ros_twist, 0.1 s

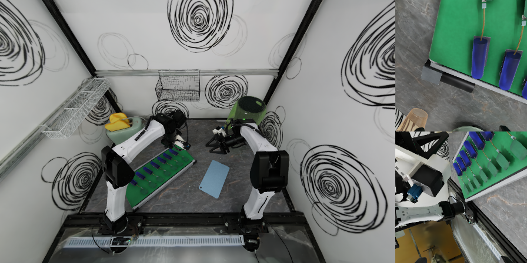R 310 -138 231, -13 90 -41, -4 -42 -91, 57. L 391 77 173, 28 10 -95, -85 49 -20, 59. Camera -55 -71 801, 64 0 -77, 0 -100 0

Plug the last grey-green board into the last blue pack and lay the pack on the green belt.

finished: true
